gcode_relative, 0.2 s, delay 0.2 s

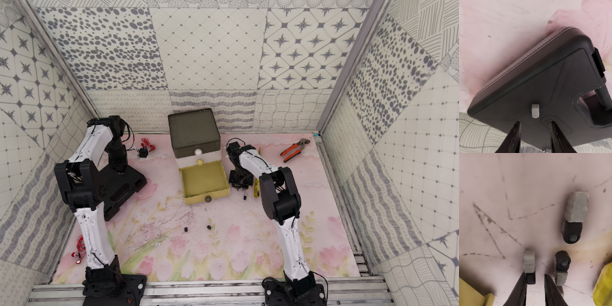R 395 -118 14, -3 -1 -100, -11 -99 2, 20. L 420 398 105, -7 16 -98, -93 -38 1, 31. Camera -91 -79 908, 61 2 -79, 4 -100 1

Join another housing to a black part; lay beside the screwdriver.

T1 G91 G1 X0.9 Y-0.1 Z12.5 A0.0 B-0.2 C0.1 S19.5
T2 G91 G1 X0.0 Y0.0 Z0.0 A0.0 B0.0 C0.0 S32.4
